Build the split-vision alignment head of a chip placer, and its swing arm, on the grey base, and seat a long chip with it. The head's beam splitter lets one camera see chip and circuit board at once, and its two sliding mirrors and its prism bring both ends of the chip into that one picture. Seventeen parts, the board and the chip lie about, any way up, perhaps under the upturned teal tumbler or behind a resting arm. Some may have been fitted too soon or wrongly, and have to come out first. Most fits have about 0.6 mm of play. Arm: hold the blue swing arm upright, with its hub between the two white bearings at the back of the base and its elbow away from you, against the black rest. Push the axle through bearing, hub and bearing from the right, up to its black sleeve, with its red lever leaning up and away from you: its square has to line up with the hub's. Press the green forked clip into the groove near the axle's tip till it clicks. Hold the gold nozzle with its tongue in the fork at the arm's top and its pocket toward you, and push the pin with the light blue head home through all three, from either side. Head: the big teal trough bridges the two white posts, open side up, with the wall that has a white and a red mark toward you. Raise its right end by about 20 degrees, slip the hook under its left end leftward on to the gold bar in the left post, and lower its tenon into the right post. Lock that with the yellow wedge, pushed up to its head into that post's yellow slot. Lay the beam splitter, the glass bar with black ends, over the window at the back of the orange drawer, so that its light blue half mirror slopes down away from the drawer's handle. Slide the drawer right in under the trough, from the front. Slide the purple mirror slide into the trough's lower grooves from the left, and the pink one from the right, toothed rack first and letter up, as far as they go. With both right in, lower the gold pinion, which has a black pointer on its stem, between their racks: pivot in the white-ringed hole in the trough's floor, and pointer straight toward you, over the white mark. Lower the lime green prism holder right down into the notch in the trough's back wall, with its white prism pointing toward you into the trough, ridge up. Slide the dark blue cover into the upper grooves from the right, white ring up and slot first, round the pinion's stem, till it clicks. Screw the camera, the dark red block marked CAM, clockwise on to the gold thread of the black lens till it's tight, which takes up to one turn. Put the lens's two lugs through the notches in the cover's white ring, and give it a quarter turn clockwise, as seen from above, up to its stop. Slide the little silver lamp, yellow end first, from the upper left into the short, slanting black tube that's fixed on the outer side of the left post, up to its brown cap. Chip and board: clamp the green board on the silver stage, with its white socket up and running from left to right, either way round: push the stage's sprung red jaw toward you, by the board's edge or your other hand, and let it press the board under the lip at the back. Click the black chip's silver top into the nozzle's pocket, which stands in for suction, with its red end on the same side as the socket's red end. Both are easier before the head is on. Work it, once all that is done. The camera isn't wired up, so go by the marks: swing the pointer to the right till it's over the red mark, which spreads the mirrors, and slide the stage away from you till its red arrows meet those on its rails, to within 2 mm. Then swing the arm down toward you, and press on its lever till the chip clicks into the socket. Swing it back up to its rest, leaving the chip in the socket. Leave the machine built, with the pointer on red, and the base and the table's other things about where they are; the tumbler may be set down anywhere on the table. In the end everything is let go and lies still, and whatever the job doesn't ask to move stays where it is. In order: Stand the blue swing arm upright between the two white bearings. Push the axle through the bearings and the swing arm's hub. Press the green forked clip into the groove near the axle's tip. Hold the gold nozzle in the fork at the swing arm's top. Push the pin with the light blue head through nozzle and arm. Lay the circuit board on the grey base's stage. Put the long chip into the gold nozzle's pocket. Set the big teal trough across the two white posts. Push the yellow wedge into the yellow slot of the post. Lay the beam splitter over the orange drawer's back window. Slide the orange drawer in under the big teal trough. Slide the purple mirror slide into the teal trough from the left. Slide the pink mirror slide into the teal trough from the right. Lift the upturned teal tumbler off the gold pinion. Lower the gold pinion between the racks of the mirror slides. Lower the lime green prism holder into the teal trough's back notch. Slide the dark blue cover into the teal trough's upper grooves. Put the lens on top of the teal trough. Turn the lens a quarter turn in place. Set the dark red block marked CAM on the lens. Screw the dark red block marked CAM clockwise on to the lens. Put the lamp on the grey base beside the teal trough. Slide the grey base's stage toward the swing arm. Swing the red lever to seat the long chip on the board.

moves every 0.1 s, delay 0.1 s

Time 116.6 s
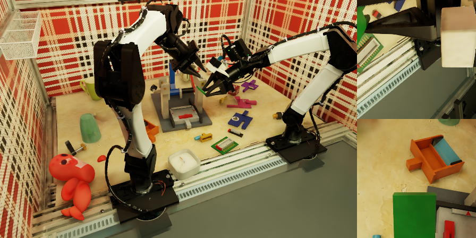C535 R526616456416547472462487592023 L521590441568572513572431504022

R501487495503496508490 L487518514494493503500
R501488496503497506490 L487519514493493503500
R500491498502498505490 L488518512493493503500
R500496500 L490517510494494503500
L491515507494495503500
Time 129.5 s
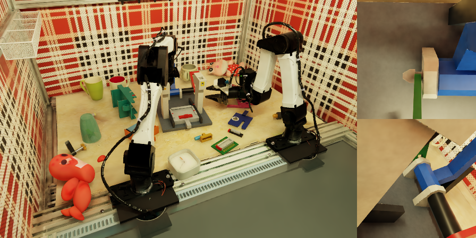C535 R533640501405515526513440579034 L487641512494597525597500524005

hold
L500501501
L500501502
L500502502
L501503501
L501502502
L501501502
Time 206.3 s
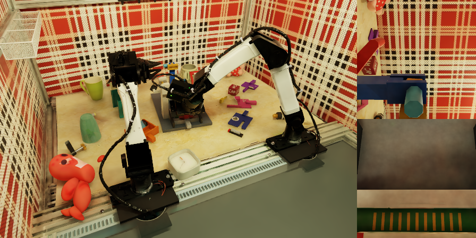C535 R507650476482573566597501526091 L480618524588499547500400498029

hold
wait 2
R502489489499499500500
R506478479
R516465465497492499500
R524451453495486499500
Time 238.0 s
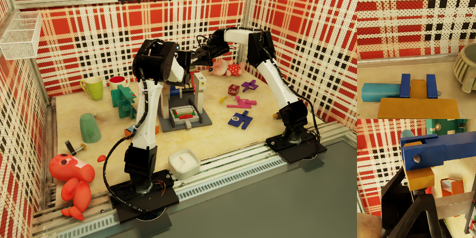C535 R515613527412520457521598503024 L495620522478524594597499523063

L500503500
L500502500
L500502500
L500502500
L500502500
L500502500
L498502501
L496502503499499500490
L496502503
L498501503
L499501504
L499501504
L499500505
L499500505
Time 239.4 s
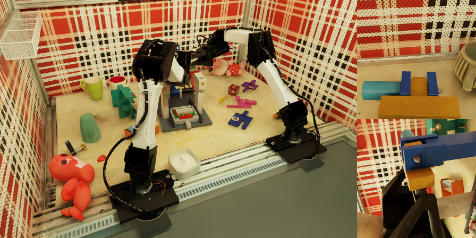C535 R515613527412520457521598503024 L495620522477525594597500523063

L499500506
L498501506
L498501506
L498502506
L498503506
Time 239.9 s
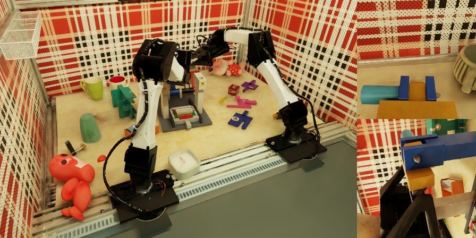C535 R515613527412520457521598503024 L495619523478524594597500523063

L497503506
L497504506
L497505506
L498507504
L498507504
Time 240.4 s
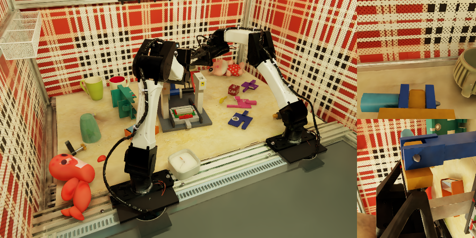C535 R515613527412520457521598503024 L495618524477524595597499523063

L497507505
L497507506
L496505507
L495504507
L495504507
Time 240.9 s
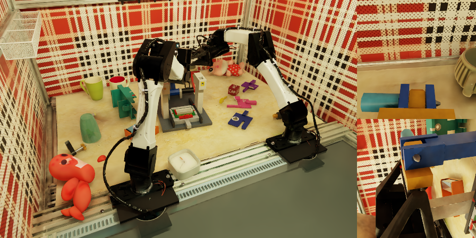C535 R515613527412520457521598503024 L495618524477524594597500524063

L495504507
L495504507
L495504507
L495504507
L496504507
L495504507
L495504507
L495504507
L496504507
L495504507
L495504507
L495504507
L497506504
L499506502
L501508500
L501508500
L501509498
L502510495
L503511494
L503511495
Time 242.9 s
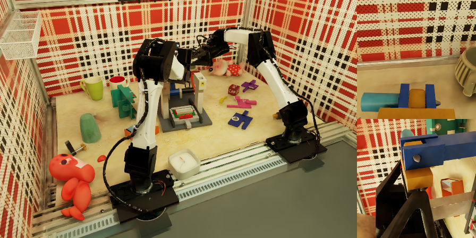C535 R515613527412520457521598503024 L495619524477524594597500524063

L503509496
L502507497
L503508496
L503508496
L502507497
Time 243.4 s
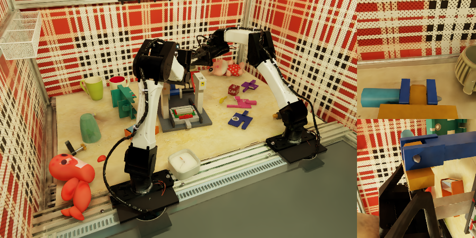C535 R515613527412520457521598503024 L495620523477525594597500524063

L500504499
hold
hold
hold
L499501500
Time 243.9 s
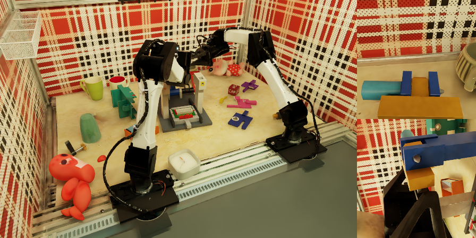C535 R515613527412520457521598503024 L495621523477524594597500524063

L497501502
L496500502
L497500503
L499499503
L499498503
L499498503
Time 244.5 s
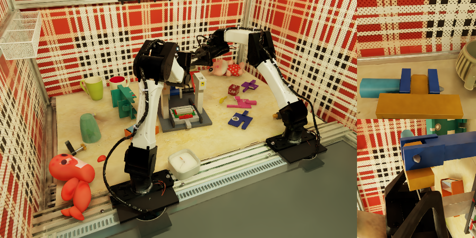C535 R515613527412520457521598503024 L495622523477525594597500524063

L499496504
L498496504
L498496505
L498495505
L498494505
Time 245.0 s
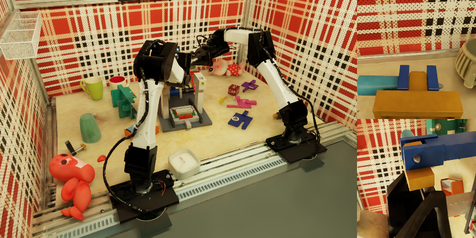C535 R515613527412520457521598503024 L495622523477525594597500523063

L498493505
L498494505
L497494504
L497496504
L497496505
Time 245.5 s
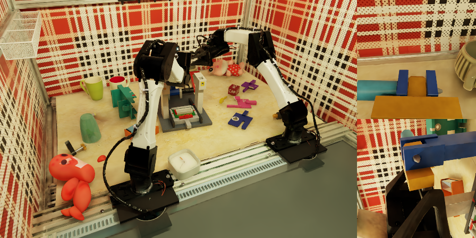C535 R515613527412520457521598503024 L495622524478525594597500523063

L497496505
L496495506
L496495507
L495494507
L494492508
L494493508
L494493507
L494493507
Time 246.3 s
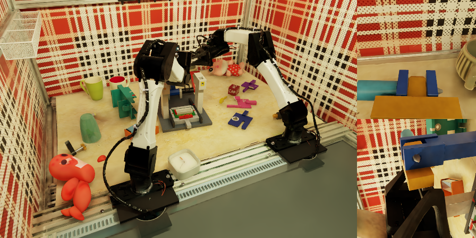C535 R515613527412520457521598503024 L495622524477526594597501524063

L494493507
L494492507
L494493507
L494493507
L494493507
L494493507
L494493507
L494493507
L494493507
L494493507
L496493505
L498493503
L500493500
L500493498
L501493495
L502494494
L502494494
L500492496
L500489497
L500489497
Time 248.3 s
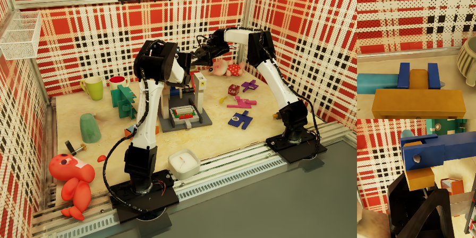C535 R515613527412520457521598503024 L495623523477527594597501524063

L500489497
L500489497
L500489498
L500488498
L500491499
L500496499
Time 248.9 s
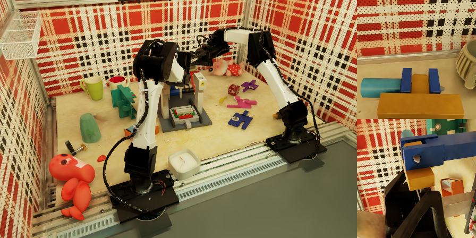C535 R515613527412520457521598503024 L495620523477525594597500524063

hold
L499504500
L499503500
L500503500
L500503500
L500503500
L500503500
L500503500
L500503500
L498503501
L496503503
L496503503
L497502503
L499502503
L499502504
L499502504
L499502505
L498502505
L498502506
L498502506
L498502507
L498502507
L498502508
L497502508
L497502509
L497502509
L498502509
L498504510
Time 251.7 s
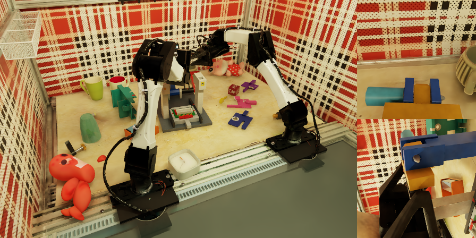C535 R515613527412520457521598503024 L494619523477524594597499524063

L498505510
L497504510
L497504510
L497505509
L497505508
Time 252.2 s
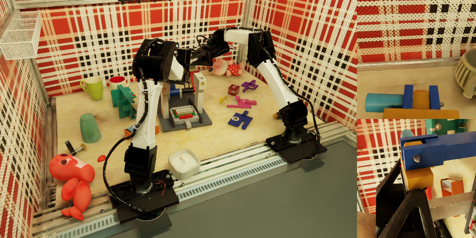C535 R515613527412520457521598503024 L494618524477523594597499524063

L497506508
L497505508
L496505508
L497505508
L496505508
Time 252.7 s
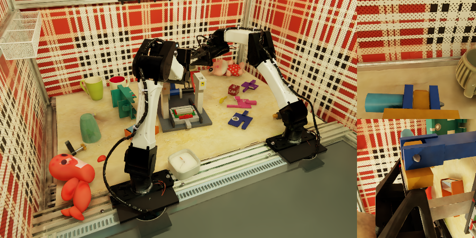C535 R515613527412520457521598503024 L494618524476524594597499525063

L496505508
L496505508
L496505508
L497505508
L496505508
L496505508
L499506505
L501507503
L502508502
L503508501
L504510499
L505511497
L505512496
L503511496
L503509498
L503506499
L503506499
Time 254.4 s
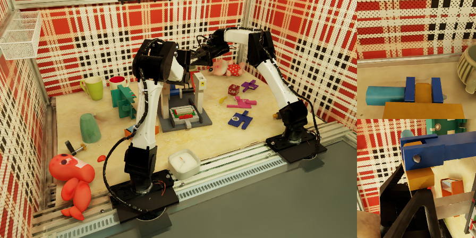C535 R515613527412520457521598503024 L494619523476525594597500525063

L503506499
L503506499
L503506499
L502506499
L501505500
L500504500
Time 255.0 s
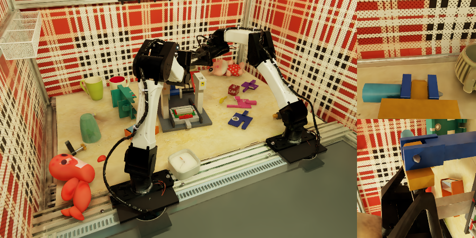C535 R515613527412520457521598503024 L495620523477524594597500524063

L500502500
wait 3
L498500501
L495500502
L496500503
L497500503
L499499503
L498498504
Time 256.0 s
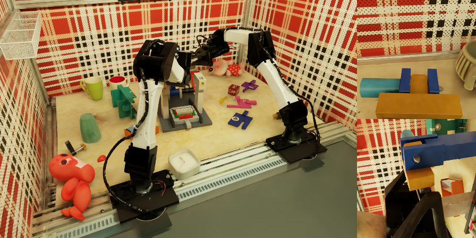C535 R515613527412520457521598503024 L495621523477525594597500524063

L498497504
L498497504
L498496505
L498495505
L497494506
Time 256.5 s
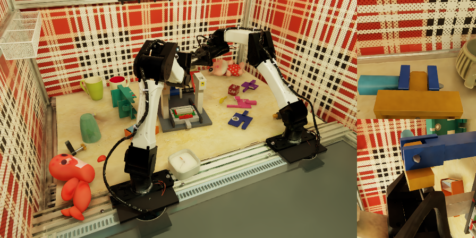C535 R515613527412520457521598503024 L495622523477525594597500524063

L498494505
L499495504
L499497503
L499496504
L499496504
L498496505
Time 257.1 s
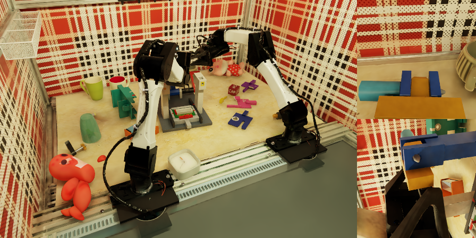C535 R515613527412520457521598503024 L494622524477525594597500524063

L498496506
L498496507
L497496507
L496494508
L496493508
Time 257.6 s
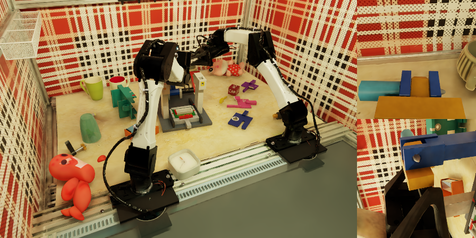C535 R515613527412520457521598503024 L494622524477526594597500524063

L496493508
L496493508
L496493508
L496493508
L496493508
L496493508
L496493508
L496493508
L496493508
L496493508
L496493508
L496493508
L496493508
L498493506
L500493503
L502494501
L502494501
L502494499
L504494496501501500490
L504495495
L504494495
L503494495
L502494496
L502494496
L502495496
L502494496
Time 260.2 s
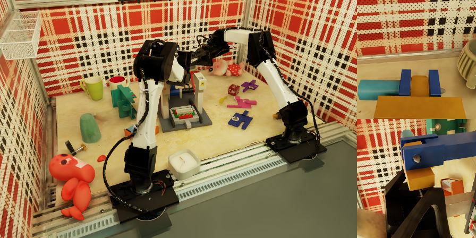C535 R515613527412520457521598503024 L494622523477527593597501524063

L501492497
L501489498
L501489499
L501493500
hold
